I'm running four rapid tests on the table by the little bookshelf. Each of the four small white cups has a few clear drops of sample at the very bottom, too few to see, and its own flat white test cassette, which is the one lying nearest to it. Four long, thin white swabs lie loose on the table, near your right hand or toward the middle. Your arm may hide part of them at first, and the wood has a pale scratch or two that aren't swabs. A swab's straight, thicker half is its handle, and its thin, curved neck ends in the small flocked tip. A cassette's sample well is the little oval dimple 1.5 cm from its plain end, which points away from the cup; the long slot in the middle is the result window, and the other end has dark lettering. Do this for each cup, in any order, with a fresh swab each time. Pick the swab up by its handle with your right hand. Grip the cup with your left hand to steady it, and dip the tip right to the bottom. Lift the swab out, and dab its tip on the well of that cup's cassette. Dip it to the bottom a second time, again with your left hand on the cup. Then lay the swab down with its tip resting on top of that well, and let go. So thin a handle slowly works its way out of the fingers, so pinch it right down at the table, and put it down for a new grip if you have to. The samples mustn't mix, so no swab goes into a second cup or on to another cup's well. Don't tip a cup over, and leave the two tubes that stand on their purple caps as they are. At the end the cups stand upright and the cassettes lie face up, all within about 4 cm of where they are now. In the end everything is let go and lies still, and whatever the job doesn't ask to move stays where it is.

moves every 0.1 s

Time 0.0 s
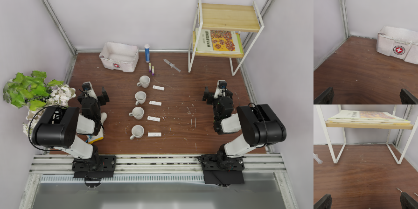C561 R582687382513520597599494488094 L419688383476522595597500524094

R507502496498500501495 L505499496499503501500
R515505491496501501495 L510498493498506501500
R525511484492500502490 L518499486496512502500
R528516478488498504490 L526500481494517503500
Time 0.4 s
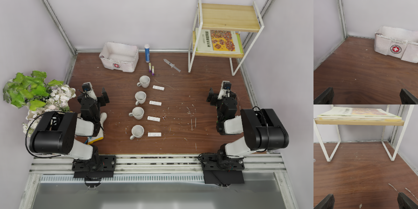C561 R589687380517523596599495484084 L421686380481522596598500520094

R521519479488496504490 L527505482492518503500
R517524477486493505490 L530512480490519503500
R515529475484491506490 L532519478487519503500
R517528474485490507490 L533522476486519503500
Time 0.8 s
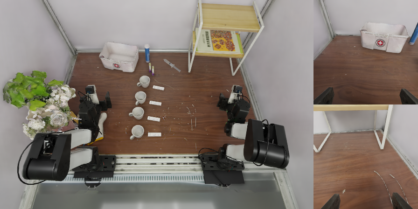C561 R601692373517534593599499483070 L428686375496527596600503503094

R518524474487491506490 L531518476487519503500
R517523476488491506490 L529518475487519503500
R519518477489492506490 L529518473486519503500
R510509487494492504490 L522518479488515503500
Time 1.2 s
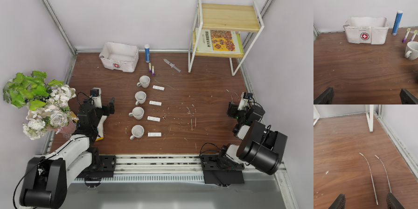C561 R611699363515546587598504482055 L436686369511533594599504486094

R512506491496492502490 L522516479489516503500
R516509490496493501490 L522511479490517503500
R524513487494495502490 L524504478492519503500
R523515493495498498490 L529496476494523503500
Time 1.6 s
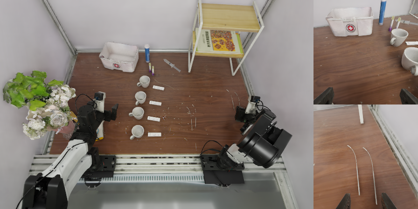C561 R620702359514551585598505481041 L442688363524540588596505471094

R516516501497498495490 L532494474493526503500
R507511504499498495490 L535493471493528504500
R505500505502498495490 L536493469494528504500
R506491505504499494490 L535495467493528504500
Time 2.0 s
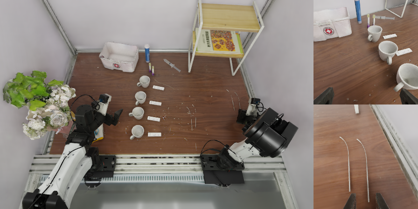C561 R622708358513555583598504482026 L450685355543544579586507449094

R504492504503499495490 L535495467493528503500
R502494503502499497490 L533495467493528503500
R501496502502499498493 L533494467494528503500
R501496502 L531495466495529503500
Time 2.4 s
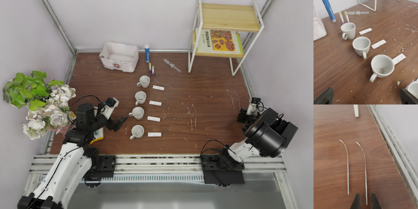C561 R622706359514553584598502482014 L459684347560550562570506429094

R501497502 L530496466494529503500
L528497467494528503500
L527497467495528503500
L526497468495527503500
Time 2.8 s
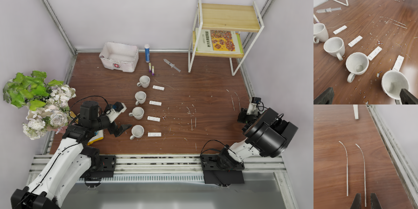C561 R623706359515552584598501482014 L467684338571557542549503413094

L524497469496526502500
L519496476497520501500
L516497480498517501500
L515497483499515500500
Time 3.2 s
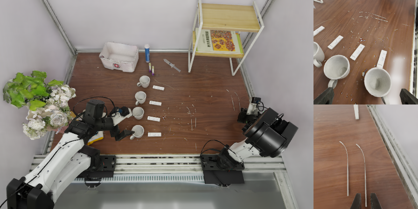C561 R622706359515552584598501483014 L472686332575561525531501405094

L515497485499514500500
L513496487500512500500
L510494491500509499500
L507495493501508498500
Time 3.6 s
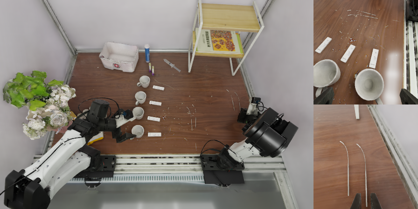C561 R622706360514552584599501483014 L475687329576563517522500402094

L506497495500507498500
L507499495500507498500
L507501495500507499500
L507499495501506498500
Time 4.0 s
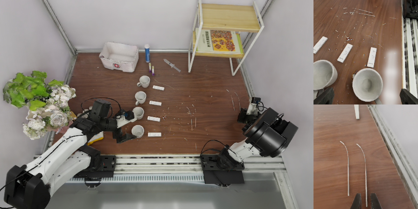C561 R622706360514552584599501483014 L476689328576564514518499402094

L506496496501505497500
L505495497501504497500
L504496496501503497500
L504496496500503498500
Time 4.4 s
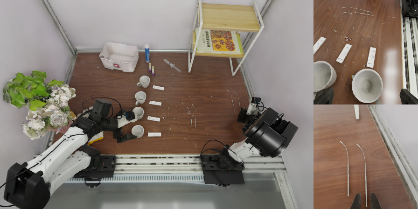C561 R622706360514552584599501483014 L476689328576564513517500401094

L504496496500503498500
L503497496500503498500
L502497497
L501498499
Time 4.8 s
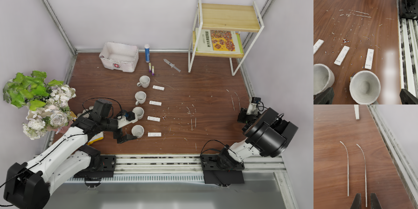C561 R622706360514552584599501483014 L477689327577563511515499401094

hold
hold
hold
hold
R500509501 L501509502
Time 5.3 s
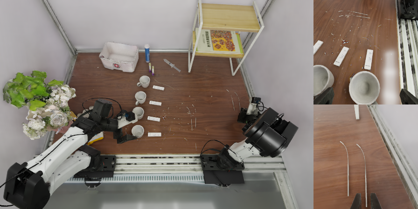C561 R622706360514552584599501483014 L477689327578562510514500401094

R500517502 L502519503
R502520504501499498500 L505527507503498500500
R505514506504499495500 L507531510505498500500
R503511505504500495500 L506529507504498500500
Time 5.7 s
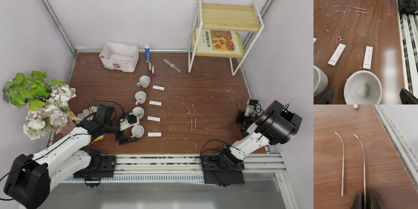C561 R623714360513553584599503483014 L479697327578563509512499401094

R500511502502500496500 L503526506502497501500
R497509498 L501516505501497501500
R495509496 L500509506501496501500
R494509494497501502495 L499505506501496501500
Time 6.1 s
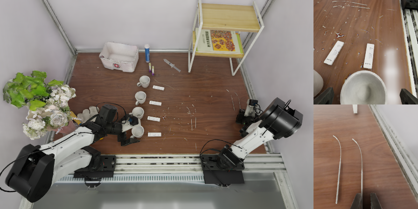C561 R624714362514549586599499484013 L480701327578562509512500401094

R494509494497501502495 L498505504501497501500
R494509493496501502495 L497507502500497502500
R494509493496501502495 L497508501499497502500
R495509494496501502495 L497507500499497502500
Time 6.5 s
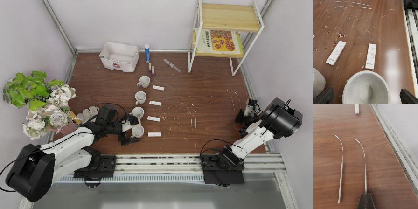C561 R624714362514549586599499485001 L479702328577562511513501401094

R496509494496501502500 L498504500
R496509494496501502500
R496509495497501503500
R497505495499501502505
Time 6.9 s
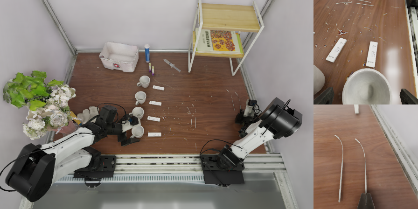C561 R623714362515549586599498484001 L479703328577563512515500401094

R497501496501500502500
R497496497503500502500
R497491498505499502500
R497478499504499502500
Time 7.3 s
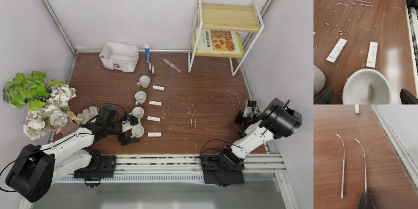C561 R622714360515549586599499484001 L479702328577563512515501401094

R498468500503499503500
R500467502503499502500
R501468503503499502500
R500475503501499504500
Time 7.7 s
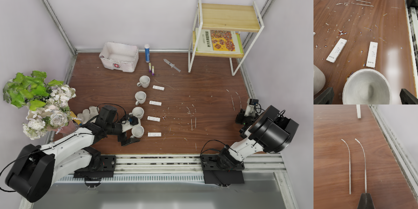C561 R621708359514551585599501483001 L479702328577563512515501401094

R501472504502499503500
R504472506504499501500
R506474508505499499500
R507476509506499498500
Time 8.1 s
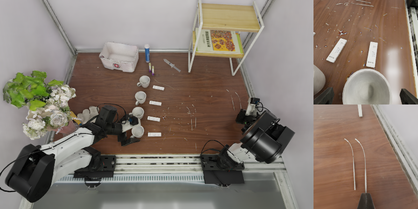C561 R619706358512554583598504483001 L479702328577563512515501401094

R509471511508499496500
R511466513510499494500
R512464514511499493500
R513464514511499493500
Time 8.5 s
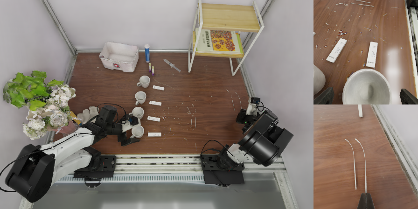C561 R619704358512554583598504483001 L479702328577563512515501401094

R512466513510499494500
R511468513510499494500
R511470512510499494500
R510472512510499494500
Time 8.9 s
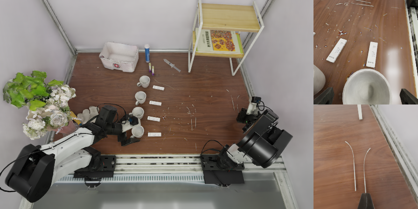C561 R620703358512554584598504483000 L479702328577563512515501401094

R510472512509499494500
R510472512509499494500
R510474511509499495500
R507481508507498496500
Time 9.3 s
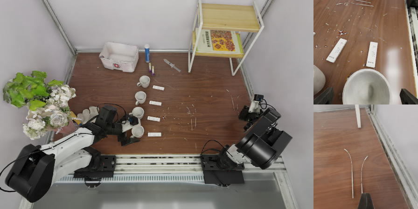C561 R622698360514549586599501483000 L479702328577563512515501401094

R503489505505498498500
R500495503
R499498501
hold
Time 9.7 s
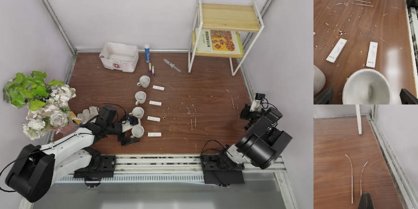C561 R622695361514545588599500485000 L479702328577563512515501401094

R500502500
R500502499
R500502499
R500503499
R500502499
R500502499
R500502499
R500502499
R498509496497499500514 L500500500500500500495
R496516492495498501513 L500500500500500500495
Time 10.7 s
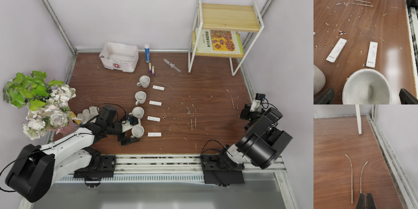C561 R623696361514545588599500484009 L479702328577563512515501401090

R493523488494497501509 L500500500500500500490
R489527487494496501500 L500500500500500500490
R486528486495495501500 L500500500500500500490
R487523489496495500500 L500500500500500500490
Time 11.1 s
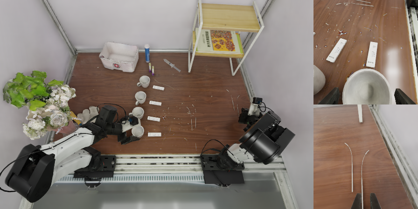C561 R621703357511551585599502486013 L479702328577563512515501401076

R491516494499495498500 L500500500500500500490
R494511498500496497500 L500500500500500500490
R495510499500497498500 L500500500500500500490
R496509499500498498500 L500500500500500500490
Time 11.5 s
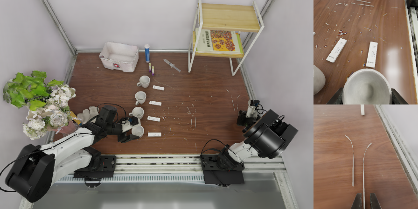C561 R620707356509552585599502488013 L479702328577563512515501401062

R496509500 L500500500500500500493
R495510499 L500500500500500500494
R495507499 L500500500500500500495
R496503499 L500500500500500500495
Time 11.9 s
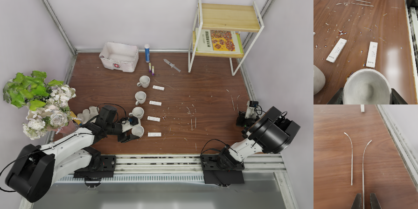C561 R620710357509552585599502488013 L479702328577563512515501401062

R497501499 L500500500500500500505
R496502498 L500499500
R495504498
R496504498
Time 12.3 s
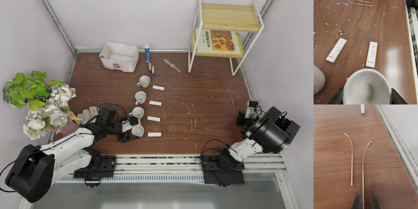C561 R620710356510552585599501488013 L479702328577563512515501401062

R497503499
R499501500
hold
hold
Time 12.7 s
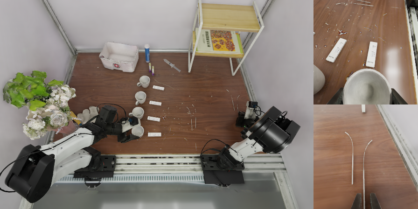C561 R620710356510552585599500488013 L479702328577563512515501401062

R498505500
R497510500499499500500
R498512502500498499500
R501508504502499497500
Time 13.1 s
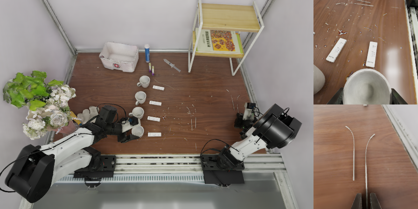C561 R619714356508553584599501489013 L479702328577563512515501401062

R502506504502499497500
R500509501500500499500
R498509499
R497509497498500502500
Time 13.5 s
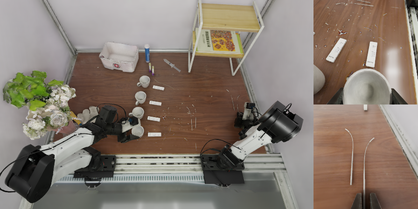C561 R620714357509549586600498491013 L479702328577563512515501401062

R497509496497501503495
R497509496496501503495
R497509496496501503495
R498509495496502503495
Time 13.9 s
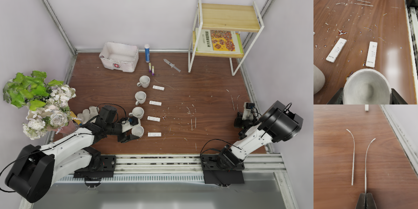C561 R619714358508549587600498492003 L479702328577563512515501401062

R498509495496502503500
R499509495496502503500
R498508495496502503500
R498508496496502503500
R499504496499502503500
R499500496501501502500
R499494497503501502500
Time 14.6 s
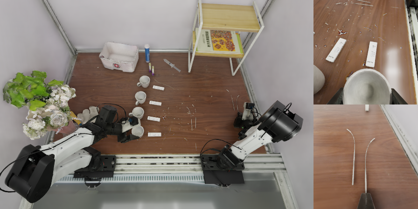C561 R619714357508549587600498492001 L479702328577563512515500401062

R498490498506500502500
R497477498504500502500
R497468498503500503500
R498467500503499502500
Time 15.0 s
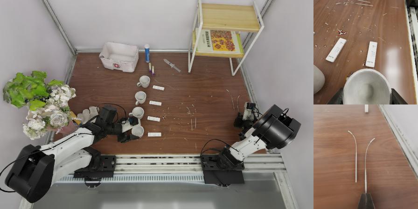C561 R618710356509549587599499490001 L479702328577563512515500401062

R499469502503499503500
R499476502501499505500
R501471504502499503500
R503471506504498500500
